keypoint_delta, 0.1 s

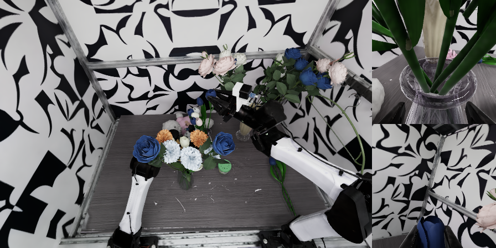R 81 352 447, -83 -33 45, 54 -27 80, 25. L 77 728 552, 96 1 28, 28 -2 -96, 66. Camera 824, -2 74 67, 100 3 0

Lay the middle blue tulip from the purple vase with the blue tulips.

R510502496501510510497512502 L500500500499500505501500496
